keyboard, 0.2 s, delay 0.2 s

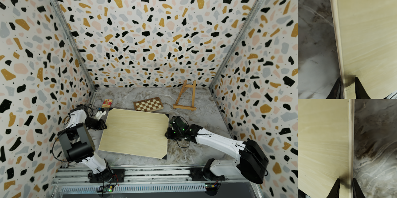R 141 794 340, -38 87 31, 91 41 -4, 21. L -295 799 395, 43 89 17, 89 -38 -24, 21. Camera 888, 2 77 63, 100 -2 0

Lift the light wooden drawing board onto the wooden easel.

R> d19 r11 w8 i2 l1 x1 L> d19 r12 w9 i3 x1
